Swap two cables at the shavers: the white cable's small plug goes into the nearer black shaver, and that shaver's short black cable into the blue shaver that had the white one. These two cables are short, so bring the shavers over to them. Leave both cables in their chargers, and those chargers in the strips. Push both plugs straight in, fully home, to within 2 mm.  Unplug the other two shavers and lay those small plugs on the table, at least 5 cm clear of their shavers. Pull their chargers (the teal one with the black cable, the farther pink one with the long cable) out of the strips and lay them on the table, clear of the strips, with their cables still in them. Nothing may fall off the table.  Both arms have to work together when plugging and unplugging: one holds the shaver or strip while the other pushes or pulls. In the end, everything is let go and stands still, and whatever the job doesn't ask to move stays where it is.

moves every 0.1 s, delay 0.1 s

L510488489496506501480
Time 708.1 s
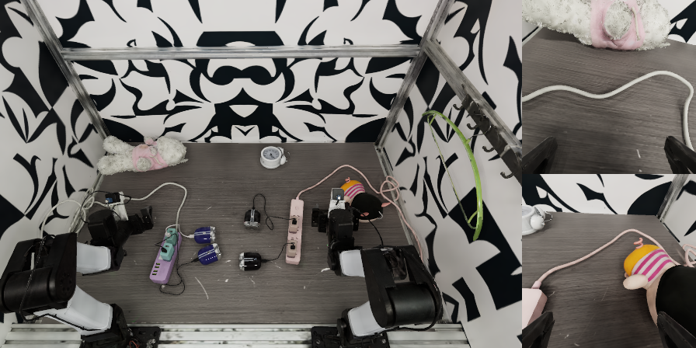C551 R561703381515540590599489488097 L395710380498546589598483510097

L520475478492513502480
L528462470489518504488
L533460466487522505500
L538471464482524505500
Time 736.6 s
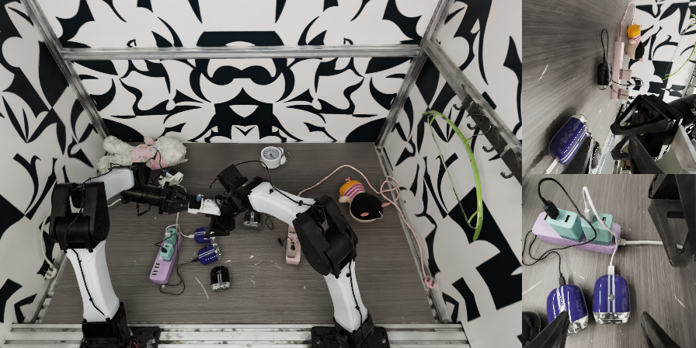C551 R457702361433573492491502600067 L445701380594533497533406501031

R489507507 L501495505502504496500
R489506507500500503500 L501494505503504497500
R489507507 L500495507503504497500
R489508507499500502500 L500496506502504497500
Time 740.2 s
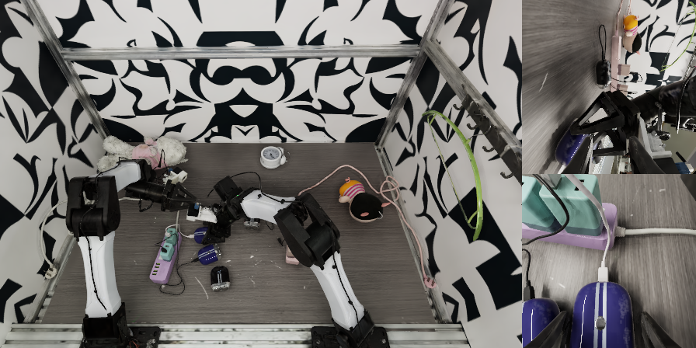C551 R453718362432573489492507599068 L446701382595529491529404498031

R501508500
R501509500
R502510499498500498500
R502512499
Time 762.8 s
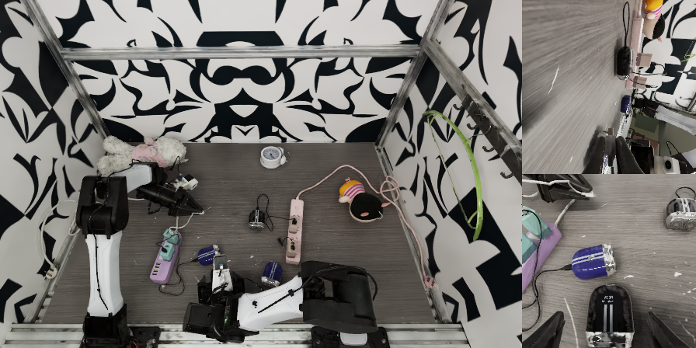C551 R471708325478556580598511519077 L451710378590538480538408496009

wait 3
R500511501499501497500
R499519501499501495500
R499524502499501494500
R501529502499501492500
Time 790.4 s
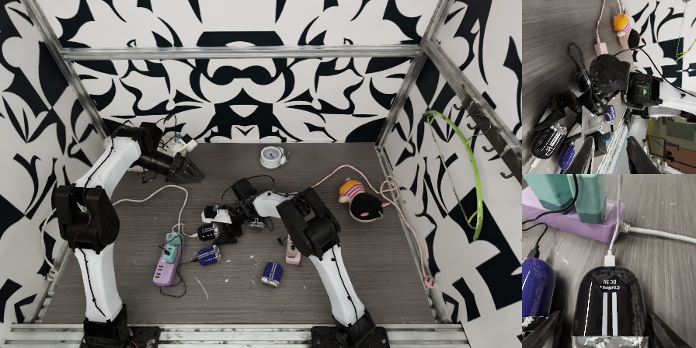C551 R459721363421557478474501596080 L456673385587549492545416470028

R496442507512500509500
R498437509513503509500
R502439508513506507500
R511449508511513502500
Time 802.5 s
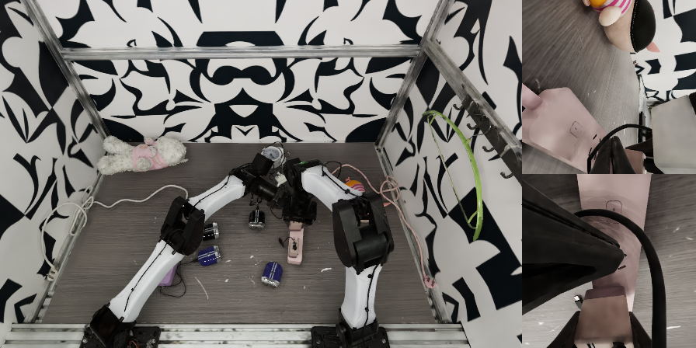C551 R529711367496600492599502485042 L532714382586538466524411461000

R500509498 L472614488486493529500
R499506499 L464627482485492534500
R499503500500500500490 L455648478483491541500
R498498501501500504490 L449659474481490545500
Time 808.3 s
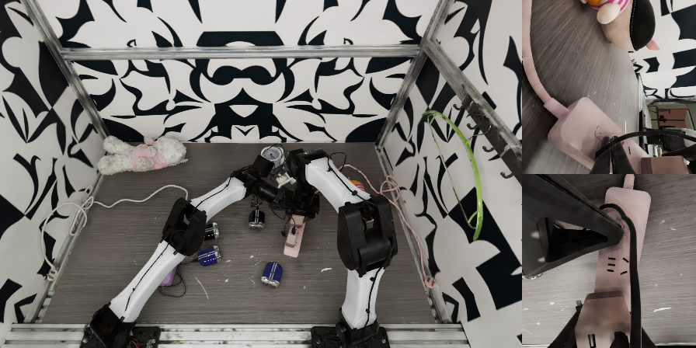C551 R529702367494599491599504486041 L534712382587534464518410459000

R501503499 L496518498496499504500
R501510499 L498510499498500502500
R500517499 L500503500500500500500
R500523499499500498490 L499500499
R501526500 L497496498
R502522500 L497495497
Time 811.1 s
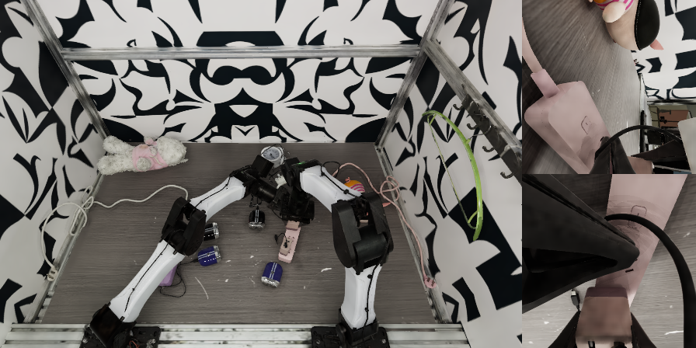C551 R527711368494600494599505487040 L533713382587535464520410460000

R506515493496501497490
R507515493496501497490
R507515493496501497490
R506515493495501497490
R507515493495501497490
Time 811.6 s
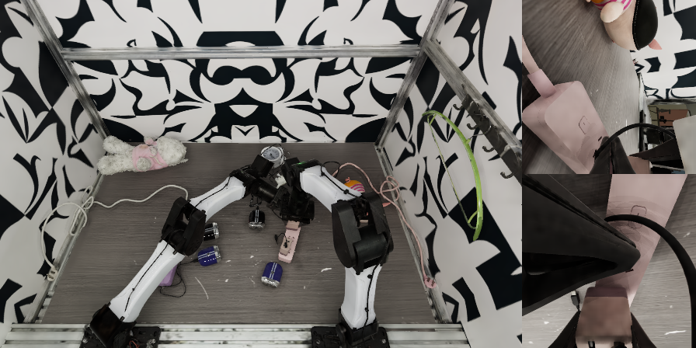C551 R527711368494600494599505487040 L533712382587535464519410460000

R506515493496501497490 L500502500
R506515493496501497490 L500503500
R506515493496501497490 L500502500
R503510497496508499490 L499501499501500501500
R499505500497516501490 L499500499503501501500
R499506500496523502490 L497500497506502502500
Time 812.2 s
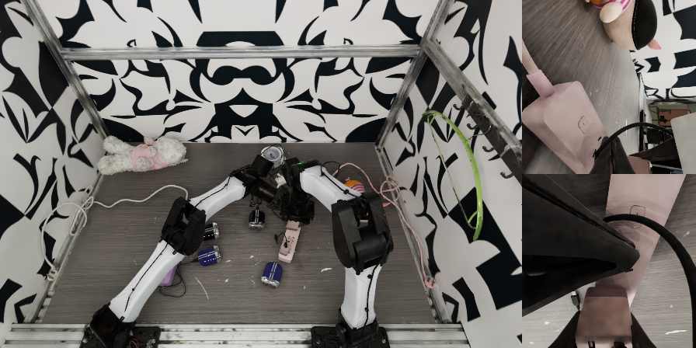C551 R527711368494600494598505483040 L533712382587535464519411459000

R500506500494527502490 L496500496509503503500
R500506500493529503490 L494500496513504504500
R500506499492530504490 L492499496516505504500
R500506498492531504490 L492498496517505504500
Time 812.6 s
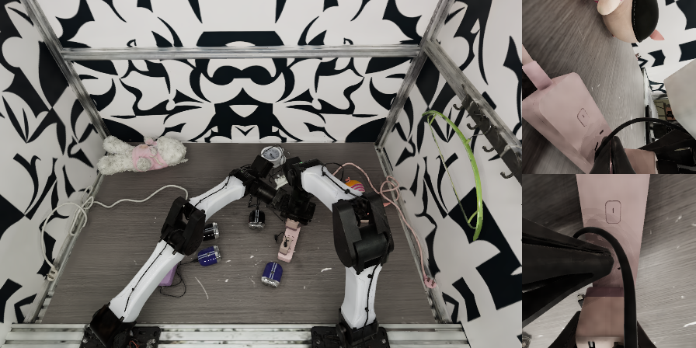C551 R527711369490599493591506459040 L531713380585539463518415450000

R499506498492531504490 L492498495518505505500
R499507497492529504490 L495504496513504505500
R499507496492528505490 L496512496507502505500
R499507495492526505490 L498519496503501504500
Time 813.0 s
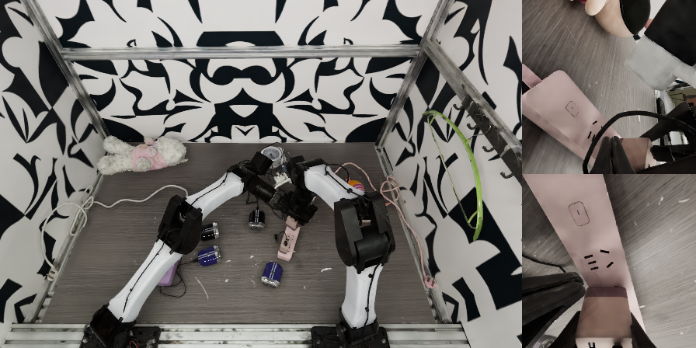C551 R527711369485599493576507435040 L529711380583544466515423438000

R499507495493524505490 L499521496501500504500
R499507495494516503490 L500520497500500505500
R499507495495510502490 L501515500501499504500
R499507495496505502490 L501512500501499504500
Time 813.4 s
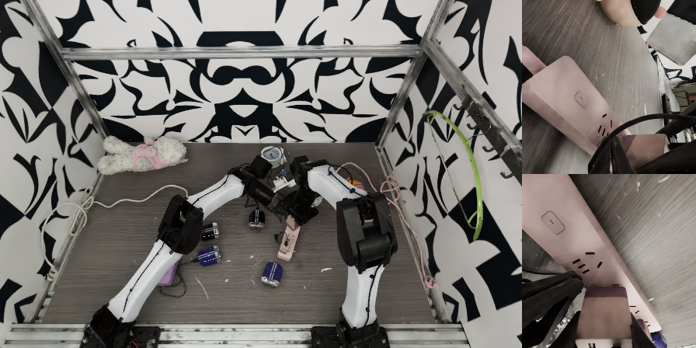C551 R527711369481598493563506423040 L528714379582546465516423438000

R499507495496503502490 L500516500500499505500
R499507495497502502490 L499519499500499506500
R499507495497501502490 L499518499499499506500
R499507495497501501490 L499518499499499505500
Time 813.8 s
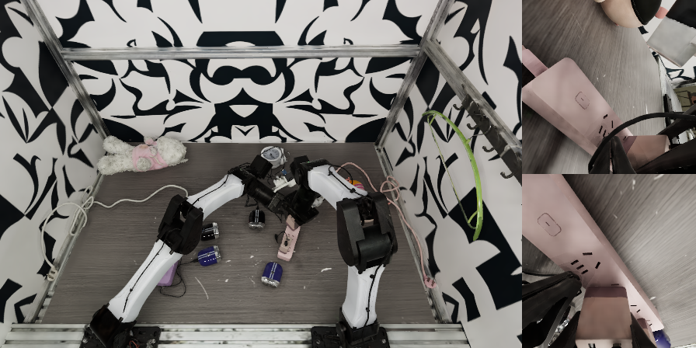C551 R527711369480598493561506421040 L528715379581547466517424437000

R499507495497500501490 L500517498499499505500
R499507495 L500517498499499505500
R499507495 L500517498499499505500
R499507495 L500517498499499505500
R499507495 L499517498499499505500
R499507495 L499516499498499504500
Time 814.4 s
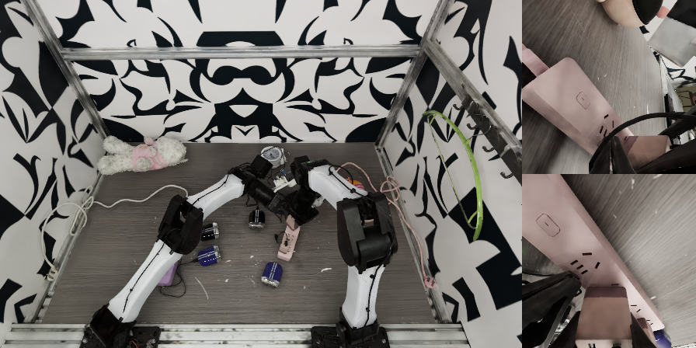C551 R527711369480598493561506421040 L528715379581547466518425437000

R499507495 L499516499498499504500
R499507495 L498516498498499504500
R499507495 L498515498498499503500
R499507495 L497515498497499503500
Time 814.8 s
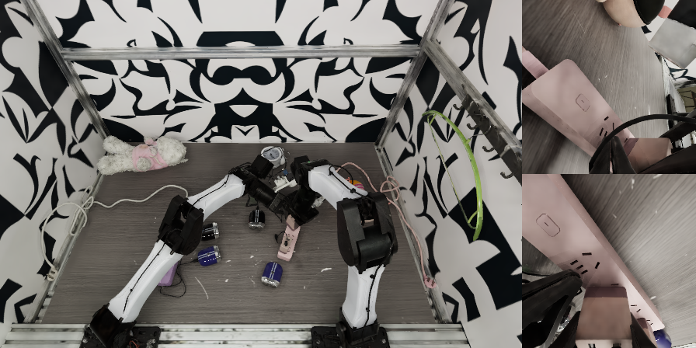C551 R527711369480598492561506421040 L529715379581548467518425436000

R499507495 L498514498497500503500
R499507495 L498514498497500503500
R499507495 L498513498497500503500
R499507495 L496513498498499503500
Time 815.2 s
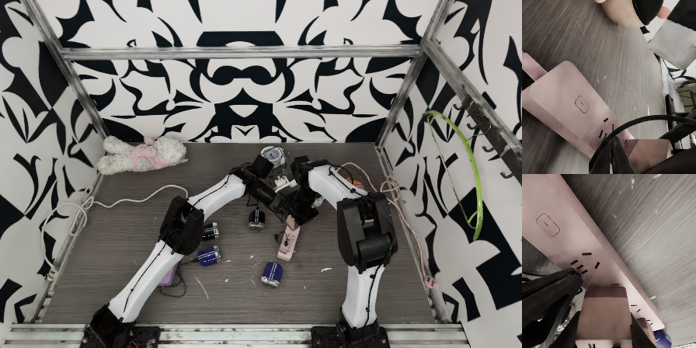C551 R527711369480598492561506421040 L529715379581547466517425436000

R499507495 L496513498498499504500
R499507495 L496513498498499504500
R499507495 L495513499498498505500
R499507495 L495513499498498505500
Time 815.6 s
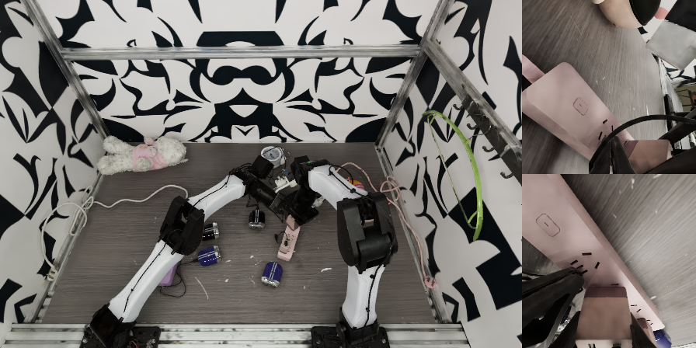C551 R527711369480598492561506421040 L530715379582546465515424436000

R499507495 L496512499498498505500
R499507495 L495512499499498505500
R499507495 L495512499499498505500
R499507495 L495512499499498506500
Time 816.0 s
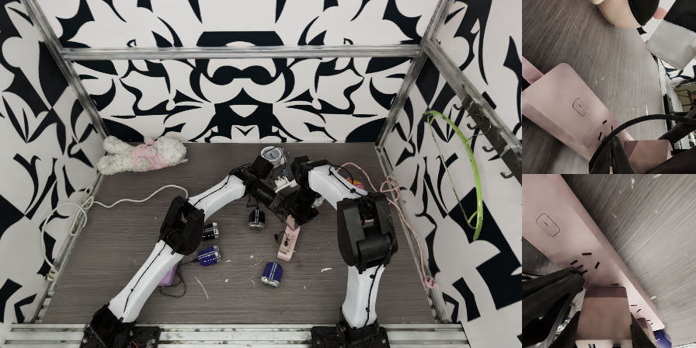C551 R527711369480598492561506421040 L530715379582545465514424436000

R499507495 L495512499498498506500
R499507495 L495512499498498506500
R500505498499500501490 L491532498496497511500
R500504500500500501490 L486551496495496516500
R499504500 L476576492492494524500
R500504499 L466601487490493533500
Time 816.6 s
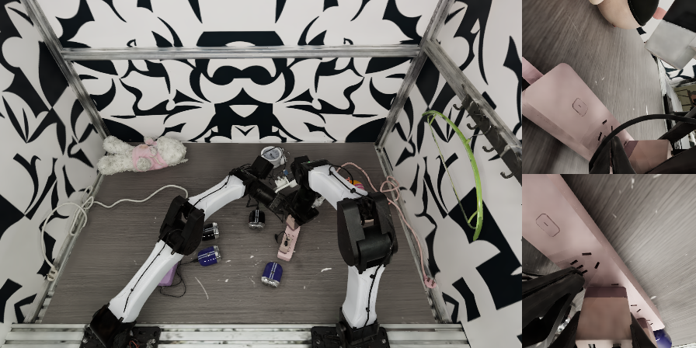C551 R527711369480598492561506421040 L530715379582545465514424436000

R498500500501500501490 L455622481488492540500
R497497502502500502490 L445643476486491548500
R496492504506499505490 L439651472485492551500
R495488505509499508490 L432661469484491555500
R493484507514499511490 L432655469485492554500
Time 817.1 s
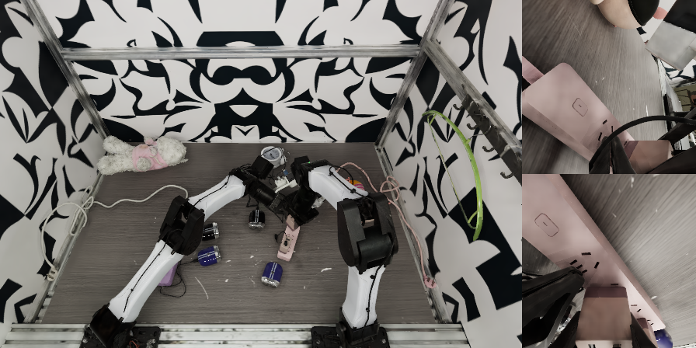C551 R527711369479598494560509420040 L530715379582545465514424436000

R492480511517499514490 L432655469485492554500
R490477513518498514490 L432655469485492554500
R488473516520496514490 L431656470485491554500
R486469519521495514490 L430657470485491555500
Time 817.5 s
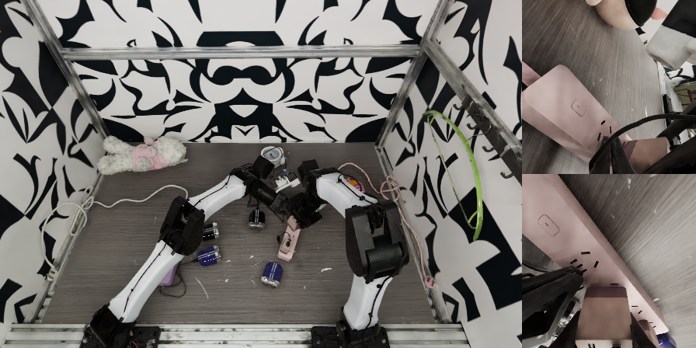C551 R528710369471596502556519419040 L530714379582545465514425436000

R483464523522495514490 L430658470485491555500
R481461525521494513490 L429659471484491555500
R479458526521494512490 L428659471484491555500
R478457527518494510490 L429659471484491555500
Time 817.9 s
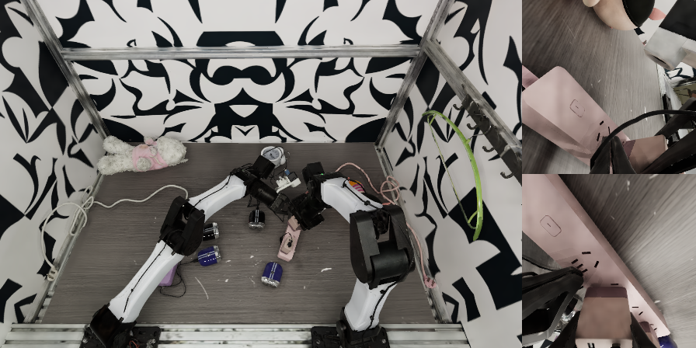C551 R528710368468595506555523420040 L531714379582545465513425435000

R477456527516494509490 L429659470484491555500
R487463514504495501490 L446629479487492544500
R497470501493495492490 L462599489490493533500
R498471501494496493490 L475567494493494522500
R498470501496497495490 L487539499496496512500
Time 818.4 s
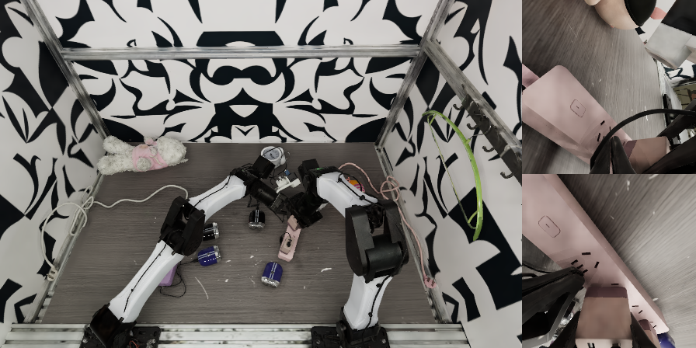C551 R528710369475597497558512420040 L531715379582545465514424436000

R498470502 L492520501498498506500
R497470502500498500490 L496504502499499502500
R496471503 L495505503499498503500
R496472503503498501490 L494507503499498503500
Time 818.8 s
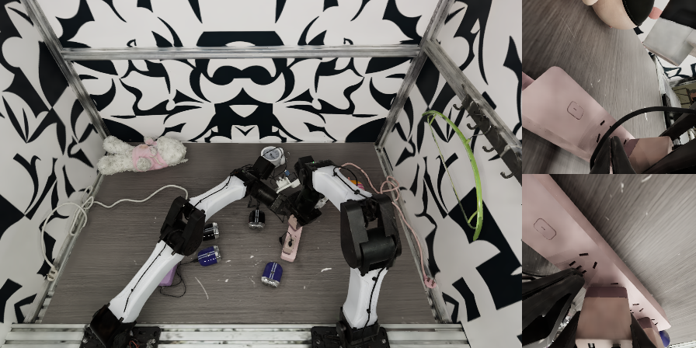C551 R528710369478597492559507419040 L531714378582544464512424436000

R496472503504498501490 L494508503499498504500
R496473503504498501490 L494508503499498504500
R496473503504498501490 L494508503499498504500
R496475503504498502490 L494509503499498504500
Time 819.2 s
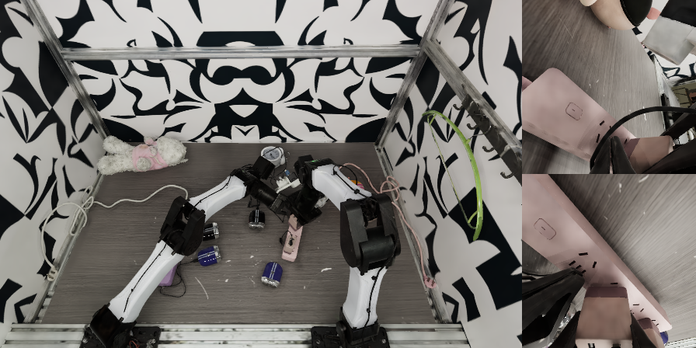C551 R529708368479597491559505419040 L531713378583542463510424436000

R495478504505498502490 L494511504500497505500
R495481504505499503490 L493513505500496506500
R495483505506499503490 L493515506501496507500
R496485506506499503490 L493517506500496508500
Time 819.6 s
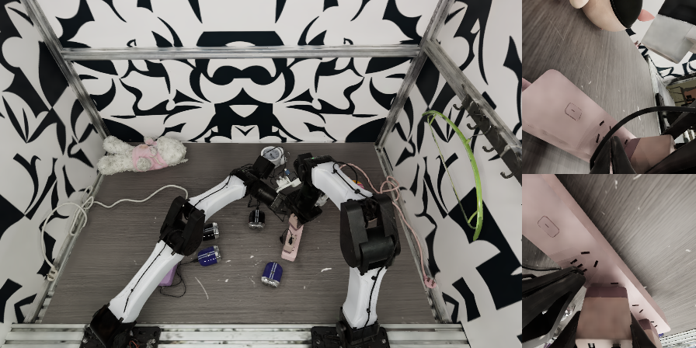C551 R528706368480597490559504420040 L531712377583540462508423437000

R496486506506499503490 L493518506500496508500
R496489506505499503490 L492520507501495508500
R496493505504500502490 L491524506500495509500
R496496505503500502490 L491528506499495510500
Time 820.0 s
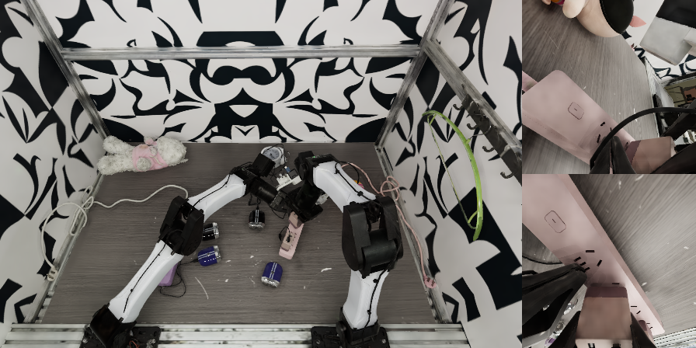C551 R528704368479598493560507420040 L532709378584539462506424435000

R497497506503500502490 L491528506499495511500
R497498506502500502490 L491528506499495511500
R497499505 L491530505498495511500
R498501504 L490532505498495511500
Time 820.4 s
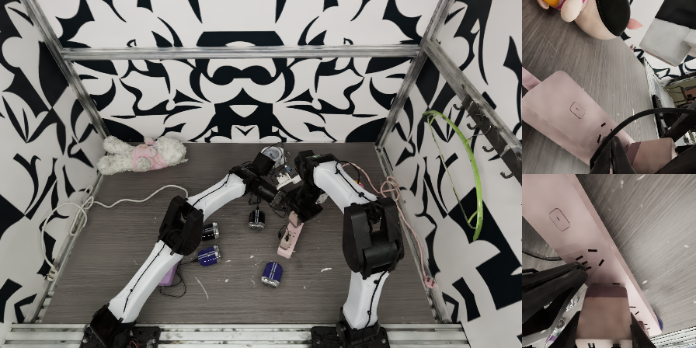C551 R528703368479597494560508421040 L532708378584538462505425435000

R498502503 L490533504498495511500
R499502503 L490533505498495511500
R505512497498501497490 L493521502497497507500
R512529484489501493490 L497503505501498503500
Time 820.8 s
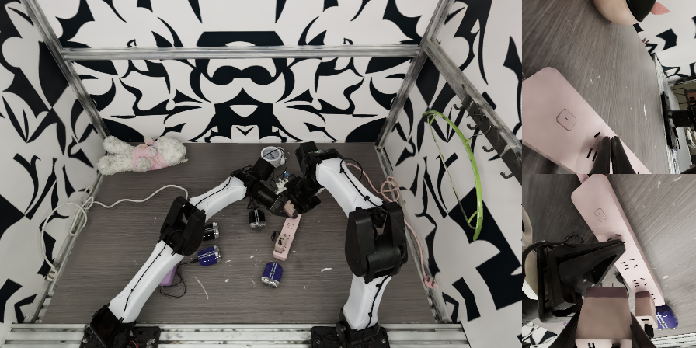C551 R524693374470595507559524423040 L530715377582544463513423437000

R514537482486501491490 L497503505502498503500
R513535484487501492490 L497503506502498503500
R511528488490501493490 L498503505502498502500
R508517492494501495490 L498503505
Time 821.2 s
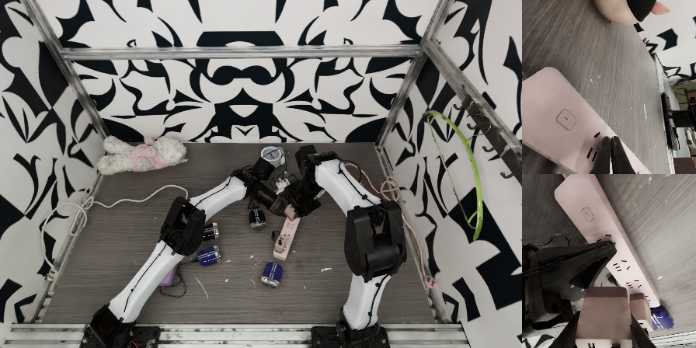C551 R526701370474597497560514421040 L530715377582544463513423437000

R505505497498501497490 L498503504
R502500500 L498503504
L497504504
L497504504
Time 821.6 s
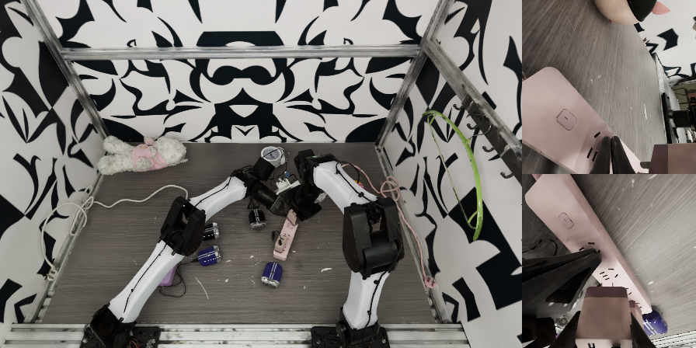C551 R527703369477597496560511421040 L530715377582544463513423437000

L497503504
L497504504
L497504504
L497504504
L497503504
L497503504
L497503504
L497503504
L497503504
R504496499501501500490 L499497502501499501500
R508493499501502501490 L501492500501500499500
R511490498502503501490 L495485502
R513487497503504501490 L490479506501498499500
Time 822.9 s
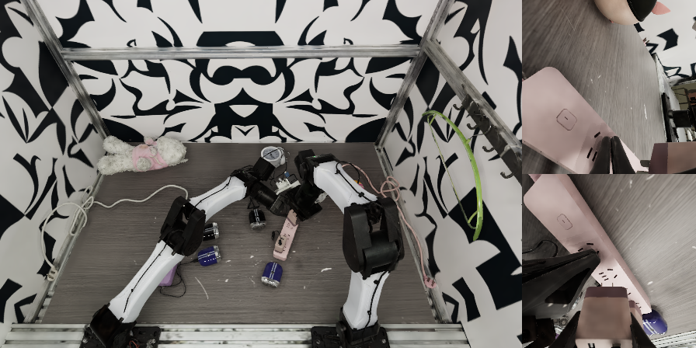C551 R528703369477597495559510420040 L530715377582544463513423437000

R513485496504504501490 L483472509501496499500
R510485496504503501490 L478467511501495499500
R507488497503502501490 L481466512502496499500
R506491497503502501490 L483462514503496497500
